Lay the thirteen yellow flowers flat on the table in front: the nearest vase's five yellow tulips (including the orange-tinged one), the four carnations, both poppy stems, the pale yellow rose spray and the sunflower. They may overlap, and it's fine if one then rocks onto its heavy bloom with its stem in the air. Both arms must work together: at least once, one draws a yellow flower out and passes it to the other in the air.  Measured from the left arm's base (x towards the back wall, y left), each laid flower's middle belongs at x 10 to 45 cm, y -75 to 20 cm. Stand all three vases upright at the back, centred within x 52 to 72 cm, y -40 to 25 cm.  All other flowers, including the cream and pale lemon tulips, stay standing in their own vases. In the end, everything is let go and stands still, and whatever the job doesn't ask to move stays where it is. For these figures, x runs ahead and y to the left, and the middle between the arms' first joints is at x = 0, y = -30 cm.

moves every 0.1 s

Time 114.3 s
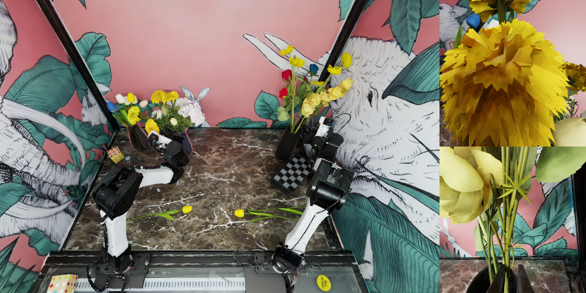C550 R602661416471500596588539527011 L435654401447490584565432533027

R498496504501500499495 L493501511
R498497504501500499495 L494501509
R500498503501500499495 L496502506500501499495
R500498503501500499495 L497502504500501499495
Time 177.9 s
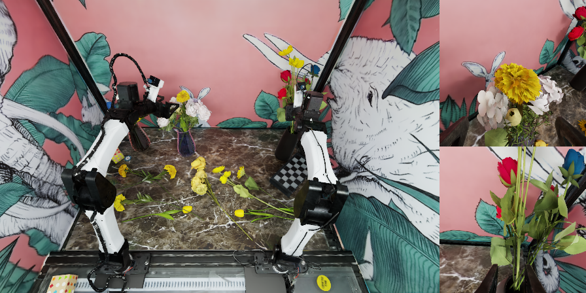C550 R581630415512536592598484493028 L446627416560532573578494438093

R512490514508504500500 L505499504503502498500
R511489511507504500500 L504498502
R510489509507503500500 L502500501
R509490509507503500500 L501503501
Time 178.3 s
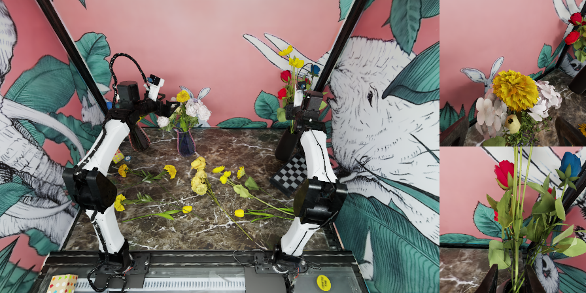C550 R582629416513535593598484492028 L447625417562528573577495437093

R509492509506503500500 L500506500
R509493509506503500500 L499506500
R508495508504502500500 L499506500
R506495505503501500500 L499502500
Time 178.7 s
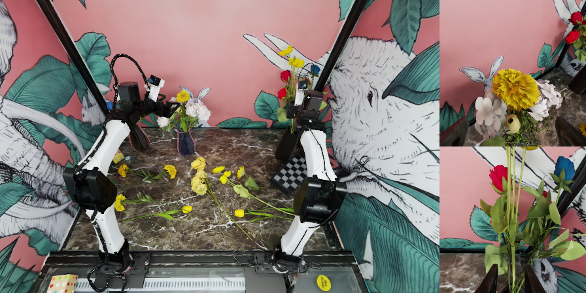C550 R584629417515532594598484489028 L447626417562529573577494437093

R502495502 L499502500
R500495500
R499497500
hold
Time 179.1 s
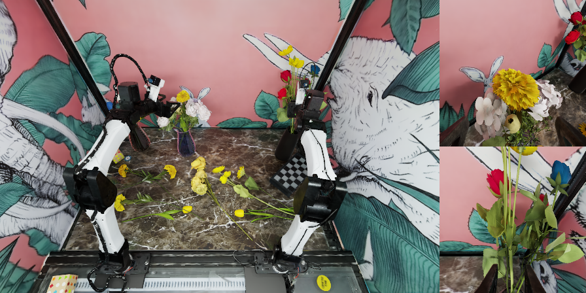C550 R584627418516530594598484489028 L447626417562529573577494437093

hold
hold
R499502499
R499502499
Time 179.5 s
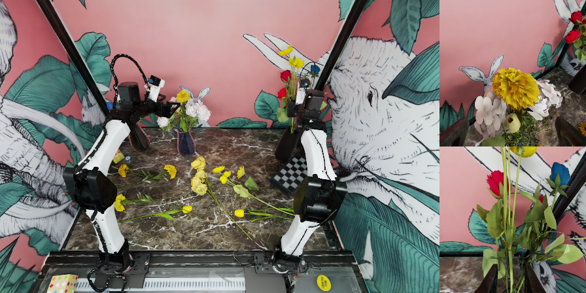C550 R584627418516530594598484489028 L447627417562529573577494437093

hold
R499502499
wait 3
R500503504499497499500 L502500500501498502495
R501505510498494498500 L504500501503497504495
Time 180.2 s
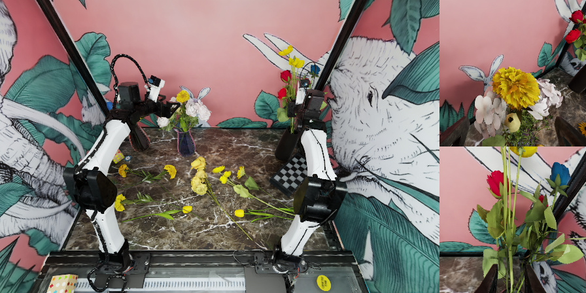C550 R585627418515529594598484489028 L447627417561530573578494437091

R502508520498493497500 L508501503506495509494
R503513529497492497500 L511501504509493513500
R502518533496494497500 L512499506512492516500
R500521533496495498500 L510498508514491517500
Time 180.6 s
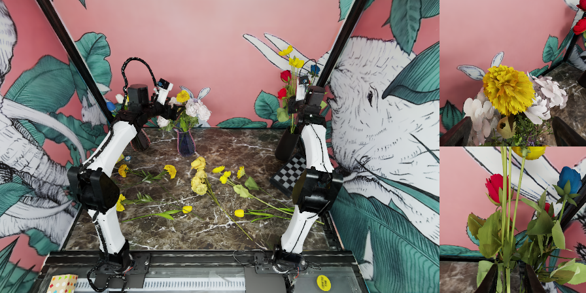C550 R586628427511529595598482494028 L453630417556533576580505440087

R500519529497497499500 L508496516513492513500
R499515525497497499500 L506496522511494509500
R498510517498498499500 L502495521508495505500
R497507510498498499495 L502493521507496503500
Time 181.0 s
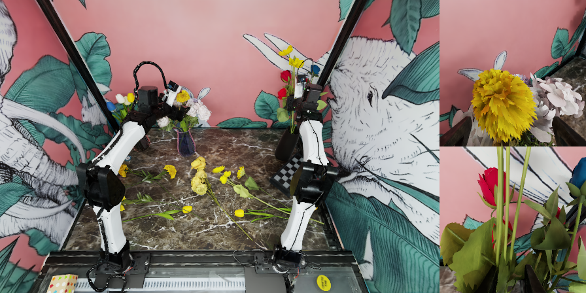C550 R588631434511530595598482494028 L456635422550535580581514443087

R496507504498498499495 L503488517507497502500
R496506503498498499494 L505483515507498501500
R496507503498498499494 L506484512506499501500
R496507503498498499494 L505488510505499501500
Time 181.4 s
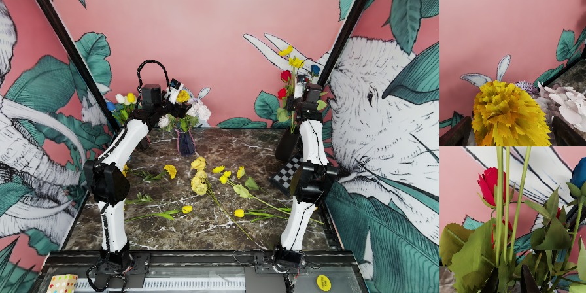C550 R588631434511530595598482494020 L458634427549532581582516444087

R496507503498498499494 L505492508504499501500
R497506502498498499494 L504494508503499501500
R499506502498499500494 L504493508503499501500
R500505501498500500495 L504494509503499501500
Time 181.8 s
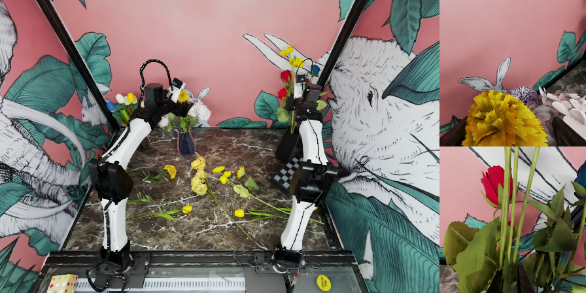C550 R587632435510531595598481496012 L459634429549531581582517445087

R500504500499500500495 L502494506502499501495
R500503500499500500495 L501495503502499501495
R501503500499500500495 L500495501502499501494
R500503500499500500495 L499495501502499501494
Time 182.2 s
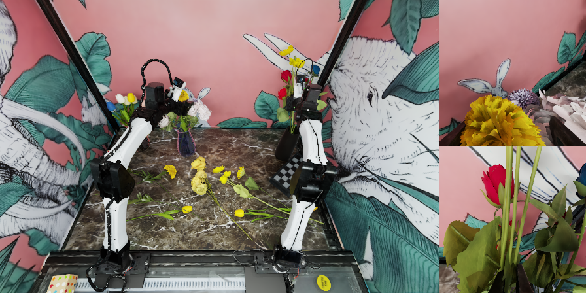C550 R587632435509531595598481496011 L460634430549531581581517444081

R500502500499500500507 L498495501502499501494
R500502500 L498495501502499501494
R501502500 L499495501502499501494
R500502500 L499495501502499501494
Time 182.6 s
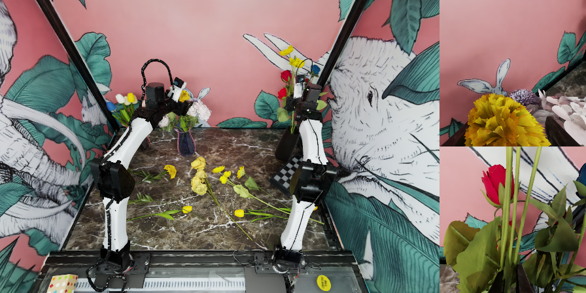C550 R587632435509531595598481496011 L460634430549531582581517445071

R500502500 L498495501502499501494
R500502500 L498495501501499501494
R501502500 L499496500501500500494
R500502500 L500497500500500500494
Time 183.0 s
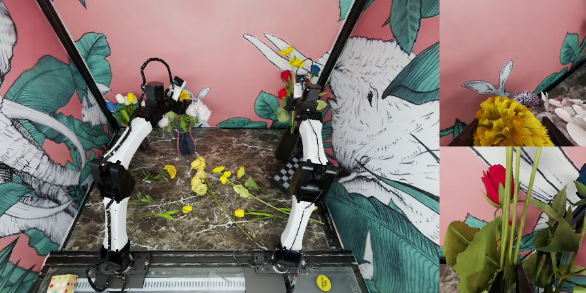C550 R587632435509531595598481496011 L460632430548530583582519446064

R500502500 L501501500500501500494
L501501500500501500494
R500502500 L500502500500500500494
R500502500 L501502500500500499494
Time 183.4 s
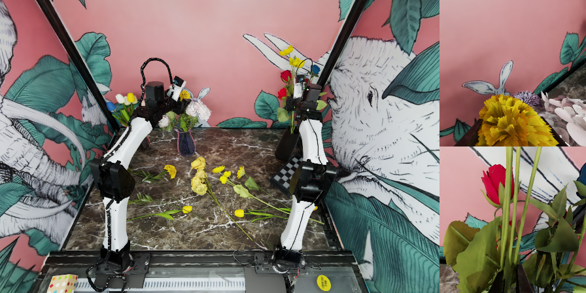C550 R587632435509531595598481497011 L460632430548530583582519446054

L501502500500500500494
R500502500 L500502500500500499494
L500502500500500499494
L500502500499500500494
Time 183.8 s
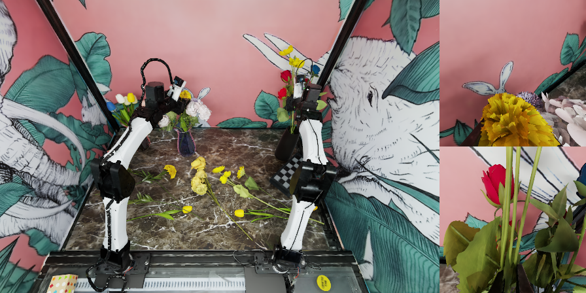C550 R587632435509531595598481497011 L460632431548529583582520446048

L500501499499500500495
L500501499499500500495
L500502499499500500507
hold
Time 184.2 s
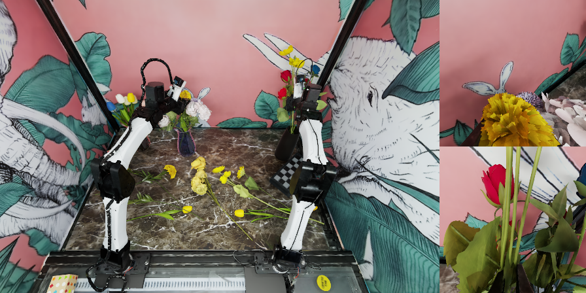C550 R587632435509531595598481497011 L460632431548529583582520446048

hold
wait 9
R494497494502500498500 L502492496501500500500
R488492489504499497500 L504484494502500500500
R479479481507498494500 L503465490505501499500
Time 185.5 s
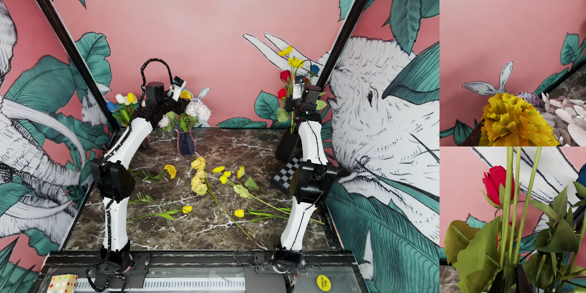C550 R585632434509528596598479497011 L460632431547530583582520446048

R472465474509497493500 L502447487508501498500
R475447474511498494500 L499430482511501495500
R480429476513498496500 L497419479515501492500
R489431482513500497500 L498437482512502493500
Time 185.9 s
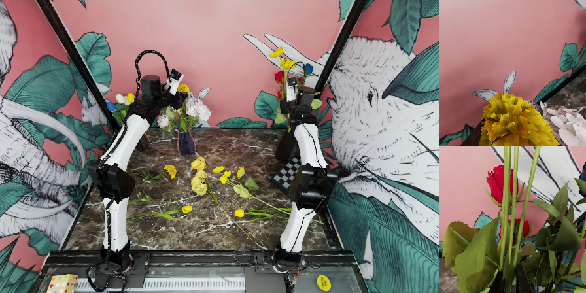C550 R579631430507529596597475501011 L459622428547525584583521448048

R494433484514500498500 L499451485509502494500
R495438485515500498500 L500456487509502495500
R496443486514500499500 L500458488509502495500
R496444486514500499500 L500460488509502495500
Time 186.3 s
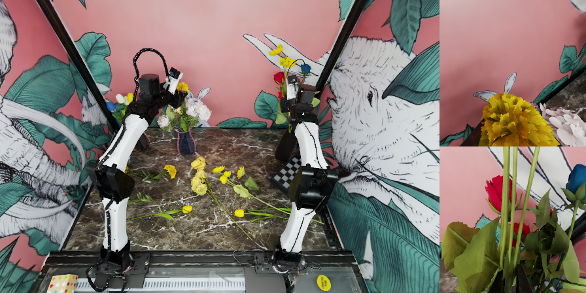C550 R578629430507528596597474501011 L459620428547525585583521448048

R497444486514500499500 L500460489509502495500
R497446486514500499500 L501461489508502495500
R497453489512500499500 L501465490508502496500
R498468494509500500500 L501477494505501497500
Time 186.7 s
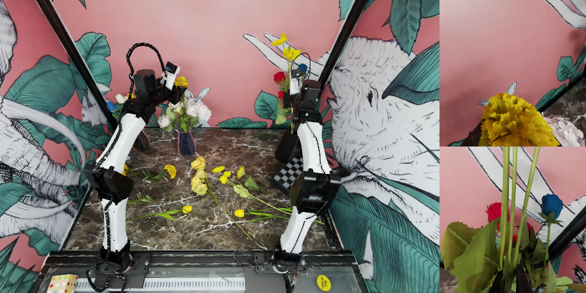C550 R577615426507518598596473498011 L459610425549517585583521448048

R500488501504501500500 L500494499
R501508505 L501507504
R502518506496501501500 L501514506
R502518506496500501500 L500514506497499502500
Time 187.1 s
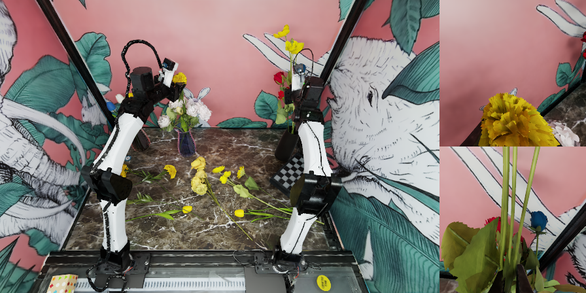C550 R577610425507513599596472496011 L459606423550514585583521448048

R502518506496500501500 L500514506497499501500
R502518506496500501500 L500514506
R502517506496500501500 L500513506
R501516505497500501500 L500513506
R501512504 L500513506
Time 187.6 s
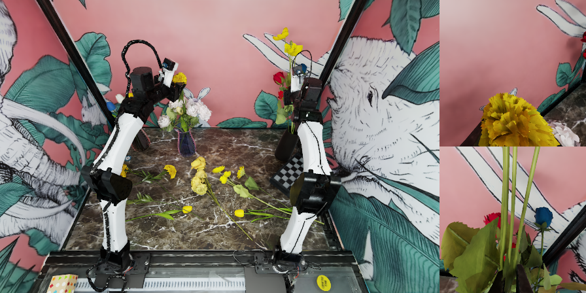C550 R577614426507515599596473497011 L459606423550514585583521448048

R500506501 L500513505
L501512505
R500496499 L501509504
R500495499 L500503502
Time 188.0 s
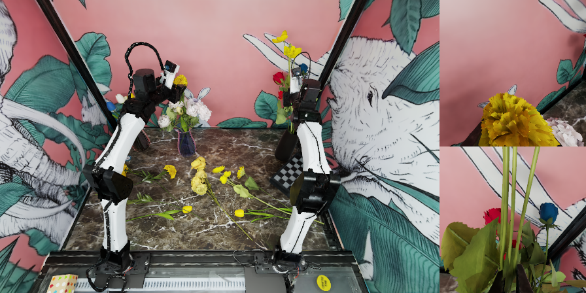C550 R577615427507517598596473497011 L459610425549517585583520448048

R500496499
R499496499 L499494497
R499496499 L499493497
R499497499 L499494497
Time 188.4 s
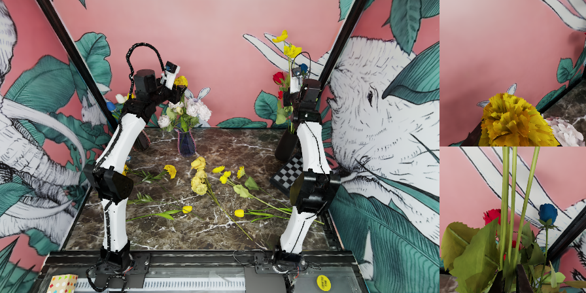C550 R577615427507516598596473497011 L459611425549517585583520448048

R500497499 L499494497
R500498499 L499494497
R500498499 L499494497
R500498499 L499494497
R500498499 L499494497
R500498499 L500494497
R499498499 L500495497
R500498499 L499494497
L500494498
R500498499 L500495498
R500498499 L500495498
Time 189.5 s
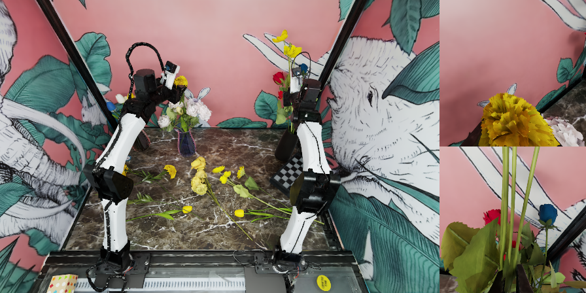C550 R577615427507516598596473497011 L459611425549517585583520448048

R500498499 L500496498
R500498499 L500496499
L500496499
L500497499
L500497499
R497480493503500500500 L494481490505500498500
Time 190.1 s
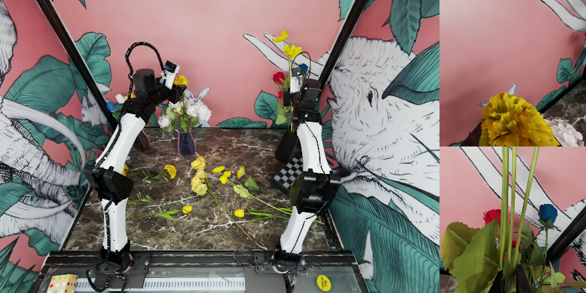C550 R577615427507516598596473497011 L459610425549517585583521448048

R494461488506499500500 L489465481509501495500
R492444479510498499500 L482454472512501493500
R490433471513498499500 L481447467514501491500
R488435463513497499500 L477450466514501490500
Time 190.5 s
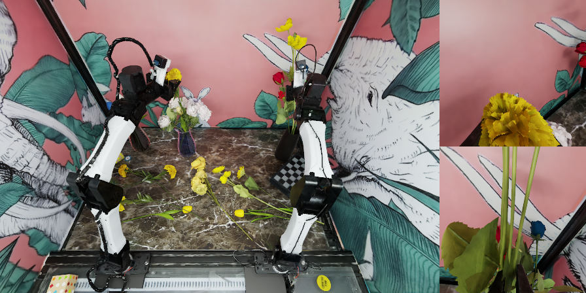C550 R576602423507508599596473495011 L454595414550504586584522450048

R486437460513497498500 L476458467513501490500
R486440457513497498500 L479461474510502492500
R486445456513497498500 L482461480507502493500
R486448459512497498500 L486458484505502494500
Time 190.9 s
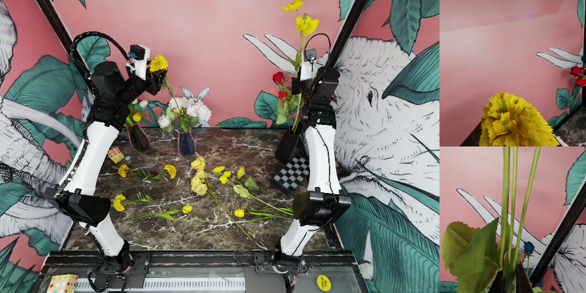C550 R573583409506493600596473493011 L447578403550488586585523453048

R485451464510497499500 L487458484503502495500
R485457470508497499500 L487471480502501495500
R484462472506497499500 L487491481500501495500
R487472474504497499500 L489513490495501496500
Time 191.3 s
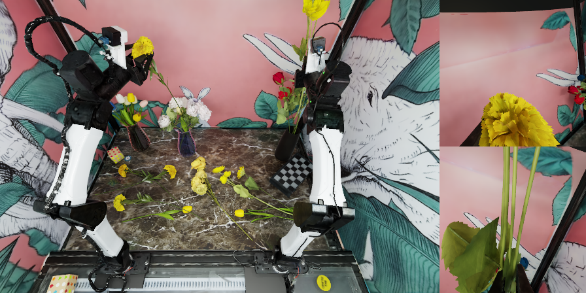C550 R569569400503482598596472492011 L442562391550477584586523455048

R485482467504498499500 L489515485498501496500
R482490462506498499500 L488511477502501495500
R479496458507498499500 L487510469505501494500
R485494468507499499500 L490503475506501495500
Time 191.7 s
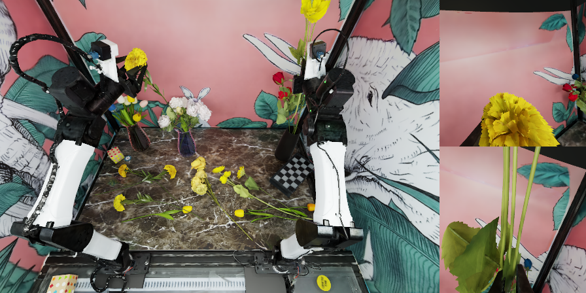C550 R562566388499478597596472495011 L439565381549474583587520455048

R485490471508500499500 L493499474506501495500
R483492474507501499500 L495501475504501496500
R477499472505501498500 L496510474501501497500
R484499478504502498500 L497511483
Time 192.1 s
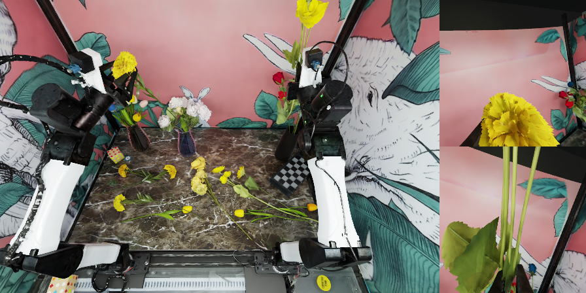C550 R554564378495471596596473496011 L436562368548466581587521456048

R492506478500506504500 L502521485496502505500
R497517479496508510500 L506533488493502512500
R498524484493508511500 L508542496490502514500
R503531485490508514500 L510552498489502518500
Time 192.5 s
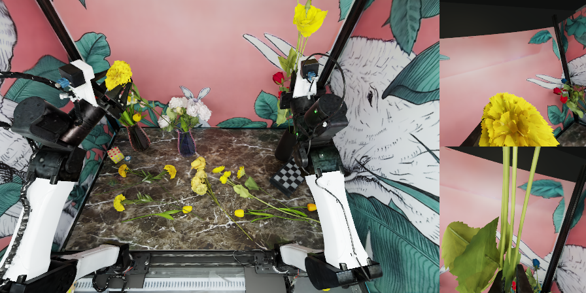C550 R550565370500470595598480494011 L436563357552468579585528455048

R508537485488510516500 L511558499488502521500
R508538490488509514500 L510557504488502519500
R509542491487509515500 L510559504488502521500
R512545491487509517500 L510563503488503522500
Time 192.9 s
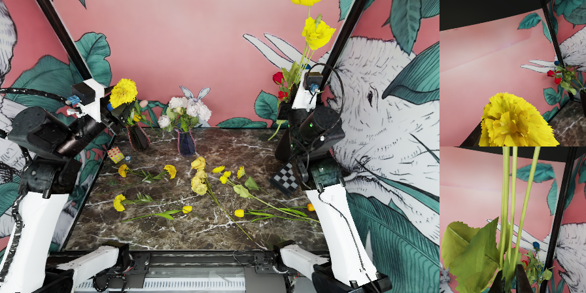C550 R551573364510478597599495489011 L438573352557480580579540453048

R510543493488508515500 L509560505488502520500
R511545491487508515500 L508562504488503521500
R512546490488508516500 L509564504488503522500
R511544492488507515500 L509561505489503520500
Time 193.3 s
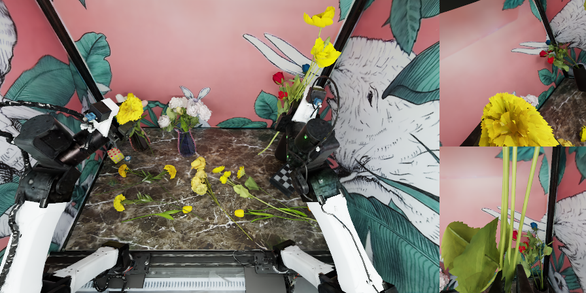C550 R554583360518489598598510483011 L439585349560496580570551450048

R512547491488507515500 L508564504488503520500
R512548491488508516500 L507565504489503521500
R510547492488507514500 L506561504489503520500
R510549491488507515500 L506562504489503521500
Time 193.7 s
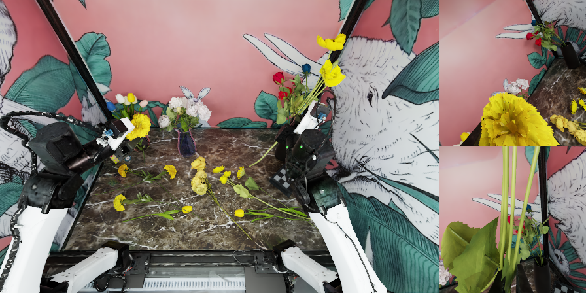C550 R557594356525499597594524476011 L441597346563511577558560445048

R511550491488507516500 L505564503489503521500
R510549491488507514500 L503562504490502520500
R511550490488507514500 L502564503490502521500
R512551489488508515500 L501563503490502522500
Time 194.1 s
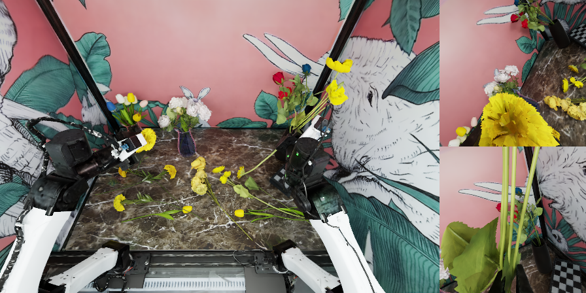C550 R559606352529511595588537469011 L442611345561525575545567440048

R511549490488507514500 L501559503490502520500
R510550489488507515500 L500562502490502521500
R511552488487508515500 L500564501490502522500
R511549489488507513500 L500559500490502520500
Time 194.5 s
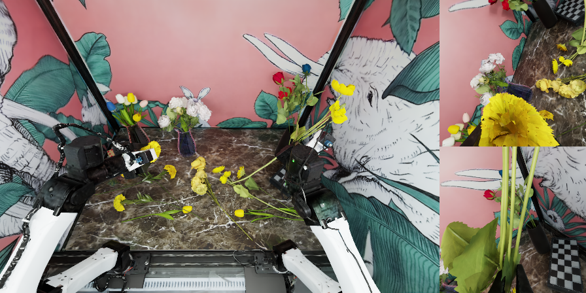C550 R562617348531523592579548461011 L443624343558540571530570436048

R510551487487508514500 L498559500490502521500
R509552486487507515500 L497561499491502522500
R507549488488506514500 L497558499491502520500
R507551486487507515500 L497560498490503521500
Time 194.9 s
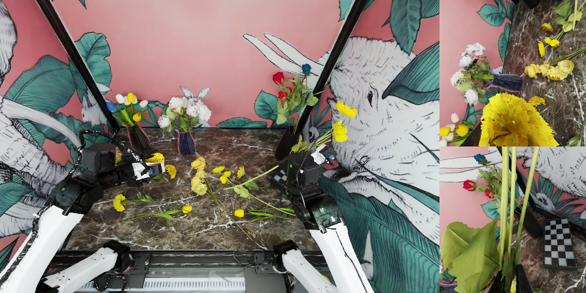C550 R565628345533533588569556453011 L443636341553552568517571432048

R506552485487507516500 L495559497491503522500
R505548486488506514500 L496555497491503520500
R505550485487506514500 L495559496490503522500
R504551484487506515500 L494559496490502523500
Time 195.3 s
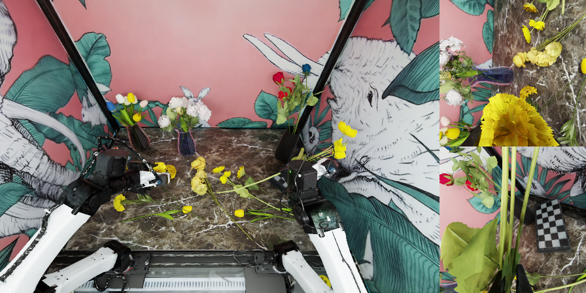C550 R567640340533545583554563444011 L443649340544564563501570429048

R503546485488506514500 L495556497490502521500
R502549484487506515500 L494559496490502522500
R501550483487506516500 L492560496490502523500
R501546484488506514500 L493555495491503521500
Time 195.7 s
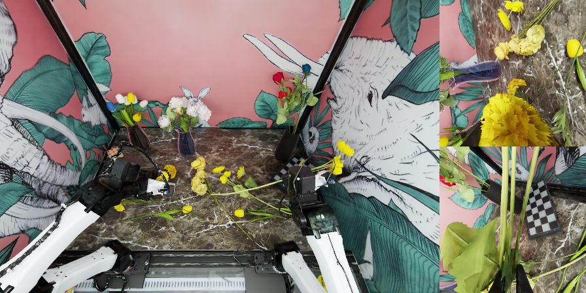C550 R568652336530557577539566436011 L442662338534574558485565426048

R500548483487506514500 L492557496491502522500
R499549483487506515500 L492558495491503523500
R500545483488506514500 L493553495492503521500
R499544483488506514500 L493554497492502518500
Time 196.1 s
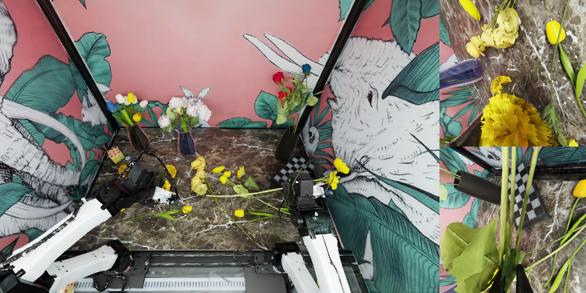C550 R568664332526566570524566429011 L441675336522582552471557423047

R498542484488505514500 L493554498494501516500
R498545484488506514500 L493558498494501516500
R498550484488505513500 L494560498495501512500
R496553486489504512500 L495557499496500508500
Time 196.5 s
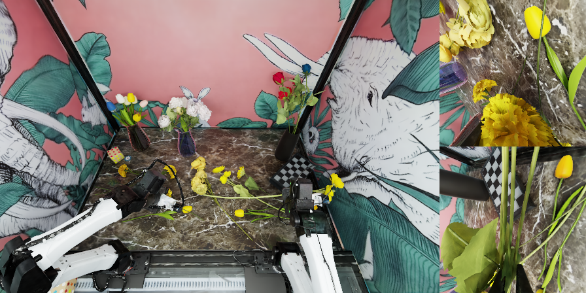C550 R569676329521575562510562422011 L440689335513586549464550421047

R497553488490504511500 L496555500498500505500
R497547493494502508500 L498544501498500504500
R498539497497501504500 L499534501499500503500
R498531499 L499525500
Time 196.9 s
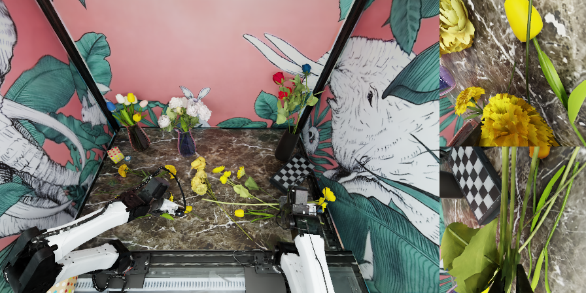C550 R568691326517581557503557418011 L440699336512586550463550422047

R499525501 L498522498498500503500
R500520501 L496523496496500504500
R501515500 L495523494495500504500
R501514499 L493521493495500504500
